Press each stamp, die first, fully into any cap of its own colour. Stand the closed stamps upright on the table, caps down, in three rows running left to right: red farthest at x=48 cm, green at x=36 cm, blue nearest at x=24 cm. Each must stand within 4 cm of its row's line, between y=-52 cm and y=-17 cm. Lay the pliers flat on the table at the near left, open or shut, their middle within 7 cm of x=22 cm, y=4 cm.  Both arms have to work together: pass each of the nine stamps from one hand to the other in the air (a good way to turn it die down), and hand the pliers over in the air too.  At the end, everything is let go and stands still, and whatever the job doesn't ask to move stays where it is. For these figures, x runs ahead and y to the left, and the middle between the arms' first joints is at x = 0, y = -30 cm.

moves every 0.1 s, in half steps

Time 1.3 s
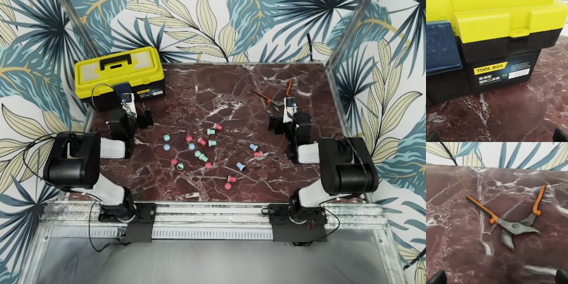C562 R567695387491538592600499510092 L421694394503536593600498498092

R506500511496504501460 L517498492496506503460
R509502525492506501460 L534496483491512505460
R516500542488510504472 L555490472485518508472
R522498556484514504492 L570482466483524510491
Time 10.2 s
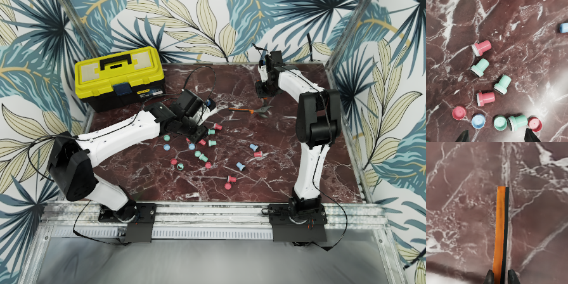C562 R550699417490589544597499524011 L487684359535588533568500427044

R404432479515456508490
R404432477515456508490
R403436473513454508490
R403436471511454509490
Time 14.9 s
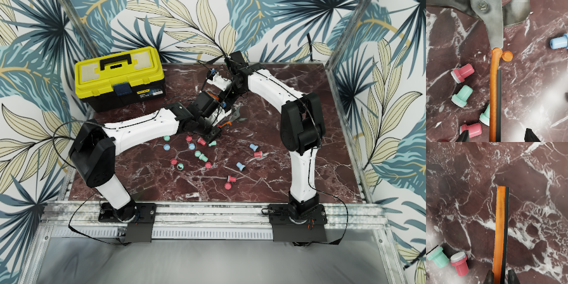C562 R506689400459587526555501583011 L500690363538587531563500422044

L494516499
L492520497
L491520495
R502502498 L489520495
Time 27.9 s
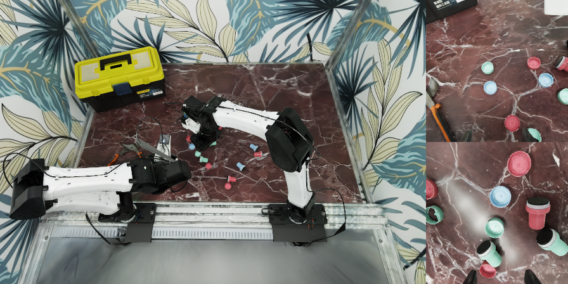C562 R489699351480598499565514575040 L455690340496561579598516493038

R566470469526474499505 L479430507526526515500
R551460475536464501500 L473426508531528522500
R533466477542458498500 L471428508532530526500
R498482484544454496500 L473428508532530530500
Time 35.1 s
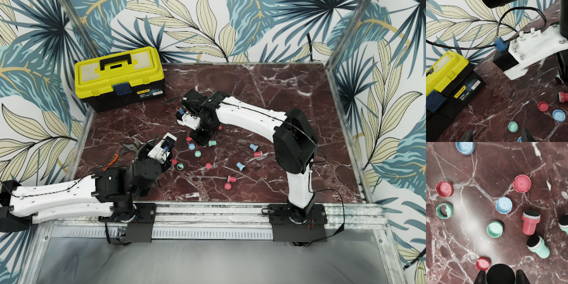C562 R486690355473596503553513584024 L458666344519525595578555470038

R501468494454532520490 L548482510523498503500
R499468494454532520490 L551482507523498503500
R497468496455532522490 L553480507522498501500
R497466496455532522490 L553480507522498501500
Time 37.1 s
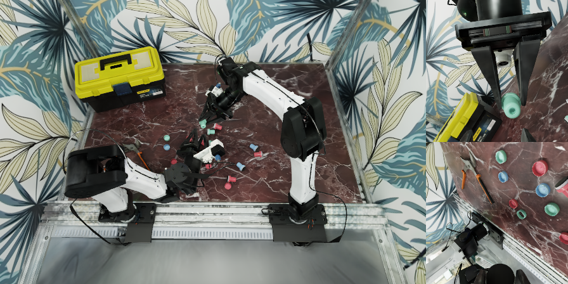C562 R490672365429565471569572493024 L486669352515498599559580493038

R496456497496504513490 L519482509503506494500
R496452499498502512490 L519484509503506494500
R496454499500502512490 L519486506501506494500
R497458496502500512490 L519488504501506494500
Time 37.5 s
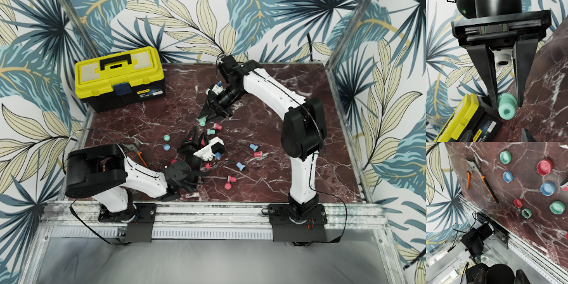C562 R489670366428563472568573489024 L486668353515497599560580493038

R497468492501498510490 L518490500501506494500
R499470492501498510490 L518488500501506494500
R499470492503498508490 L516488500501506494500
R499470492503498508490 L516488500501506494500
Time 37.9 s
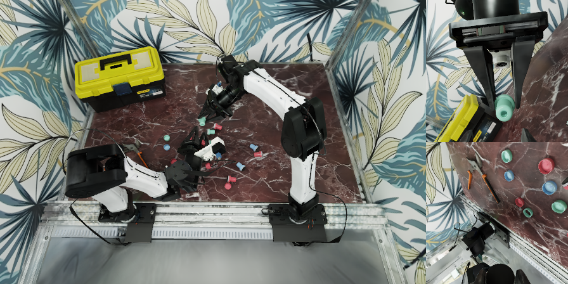C562 R489670366427562471567573489024 L487668353516497599559580492038

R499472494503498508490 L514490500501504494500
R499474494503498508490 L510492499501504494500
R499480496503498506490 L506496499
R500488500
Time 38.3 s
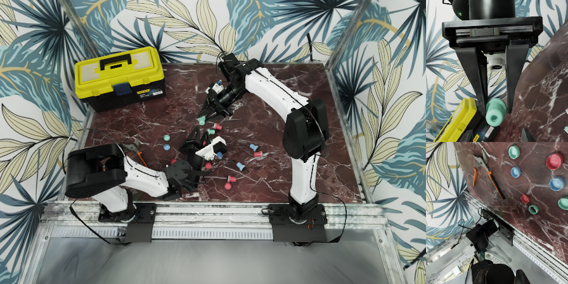C562 R489666365425560471565575489024 L488667353518497598561579492038

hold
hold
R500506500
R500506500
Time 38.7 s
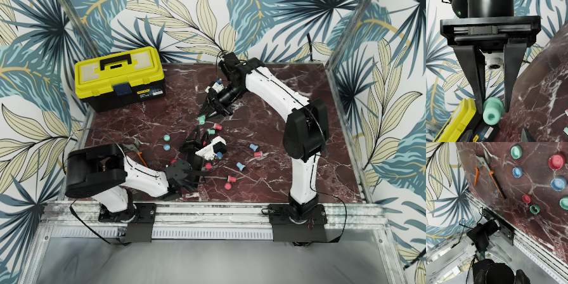C562 R489666365425560471564576490024 L488667353518496598562578492038

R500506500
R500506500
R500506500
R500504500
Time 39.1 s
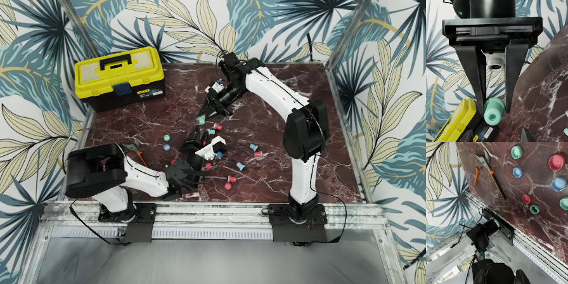C562 R489666365425560471564576490024 L488666353518496598562578492038

R500504500
R500506500
R500504500
R500504500
R500502500 L494498515498500502500
R502498500 L490494528496500501500
L491494525
L498488514
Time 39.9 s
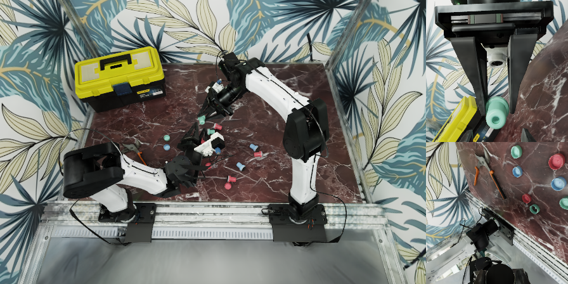C562 R489666365425560471564576490024 L486667357516498599561578492038

L504490503
L504492501
L502490500
L502488498
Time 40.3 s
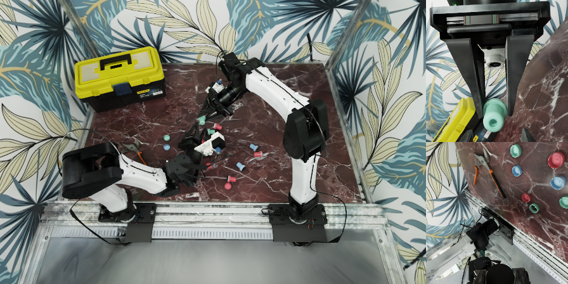C562 R489666364425560471565576490024 L487667357518498598561579490038

L500488500
L500492500
L502496514
L505500526
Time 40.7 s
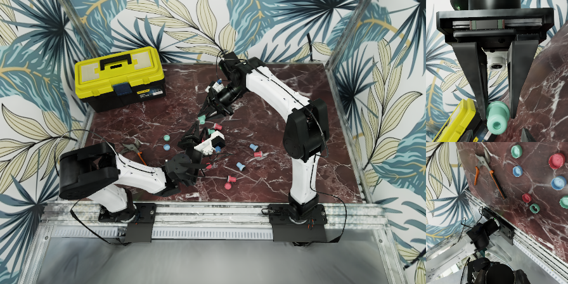C562 R489665365425560471565576490024 L487666357518498598562578490038

L506500529
L507504525
L508512513
L507516507499502506500
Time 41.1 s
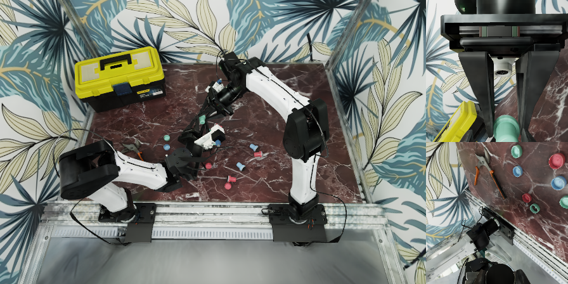C562 R489665365425560471565576490024 L487664361518497598564577491038

L504518503497502506500
L503516504499500506500
L503516504
L500514502
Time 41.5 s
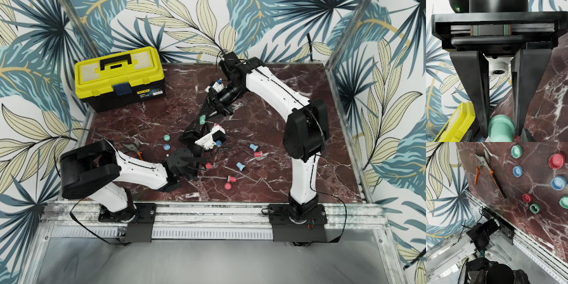C562 R489665365425560471565576490024 L488665361519498598562578490038

L500510502
hold
L498498500500500500462
L498500500500500500462
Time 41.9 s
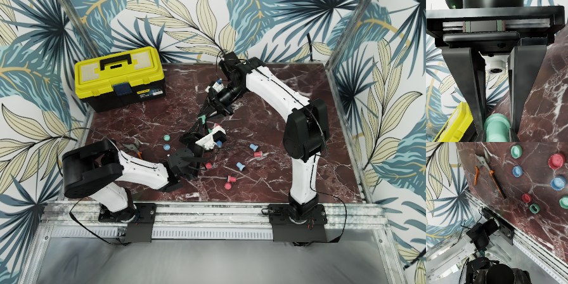C562 R489665365425560471565576490024 L488666361518498598562578490017

L498500500500500500484
L498500500500500500484
L498500500500500500484
R500502500500500502520
R500502500500500502520
R500502500500500502518
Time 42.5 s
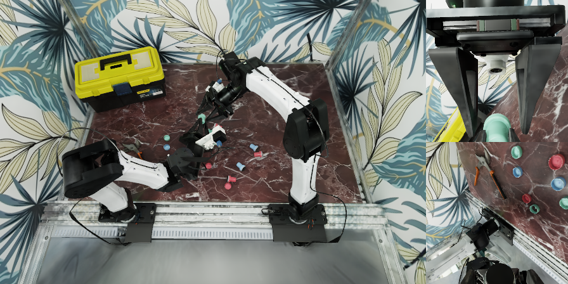C562 R489665365425560471564576491043 L488666361518498598562578490017

hold
R511494509 L498500488
R522486517 L497500478
R546480510502498498500 L493510479488500500490
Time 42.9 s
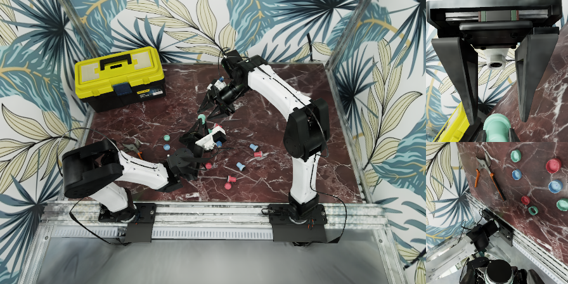C562 R492664367425560473564576491044 L488666361519499598561578489017

R562478498505496495500 L491516481477500497490
R571492472511490490500 L488524485465498495490
R575498456518488487500 L488536487455498496490
R577504441526484486500 L492550489447498499490
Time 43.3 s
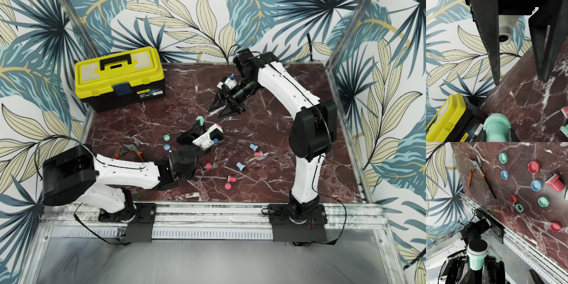C562 R502664366427564474566575496044 L487666359519511597565573479017

R577508439532484484500 L490560487444498502490
R573518446536484483500 L488568485442500504490
R572526450538484481500 L482570484442500504490
R569534454539482479500 L478564483442498502490
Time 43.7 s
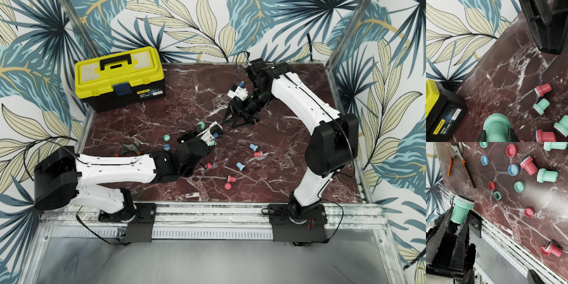C562 R513667356434572479572569511044 L487674358521536591565565460017

R565536459541482478500 L479556483441498500490
R561542461545482478500 L481548480443498498490
R558546464547482477500 L481546480443498498490
R552550467551480477500 L483548476443500498490
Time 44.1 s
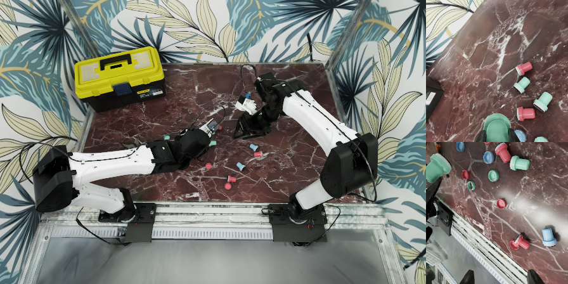C562 R522673347443581488576558529044 L485680357521558579566551445017

R547552472553480475500 L485548476443500498490
R535556473553478475500 L489548475443500498490
R527556478553480475500 L489548475441500500490
R520558487553482475500 L491548475441500500490
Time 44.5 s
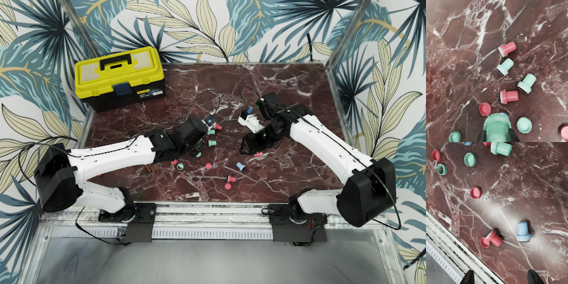C562 R527682339453588502577540549044 L483686356522576561568533435017

R513560494555482474500 L490544473443502500490
R504558501553484477500 L490544471445502499490
R499550510550488479500 L492538471451502498490
R496538517544492484500 L494532473458502500490
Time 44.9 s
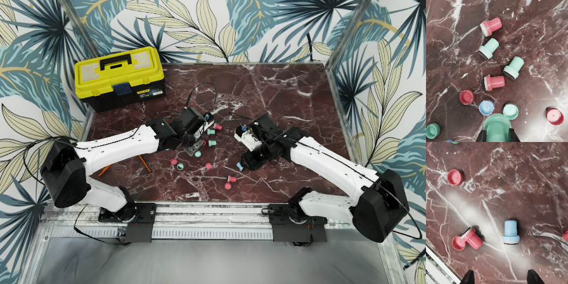C562 R528693334463592515574520565044 L481691354523588541569515429017

R497520523535498491500 L497522476470502500490
R495514523527502494500 L497518480478502501490
R495512521522502497500 L496518484482500500490
R494514515520502495500 L494518489484500502490
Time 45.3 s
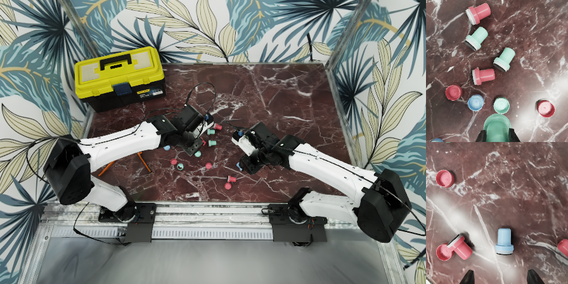C562 R527696335465591524572510569044 L481694352525591532568507427017

R495516511516502496500 L495520491486500502490
R495514509516502496500 L495518491486500504490
R495516509514502498500 L495518491488500504490
R497518508514504498500 L493520493488500504490
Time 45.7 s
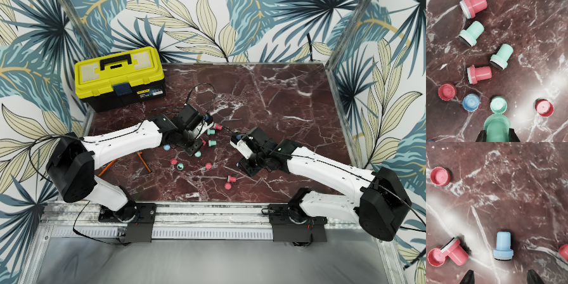C562 R527699335466590527571505570044 L481696352526593528569503427017

R497512508512504498500 L493514493490500503490
R497504510508504499500 L493512493493500505490
R497500510506506501500 L495510493495500505490
R497500508506506499500 L495508493495500505490
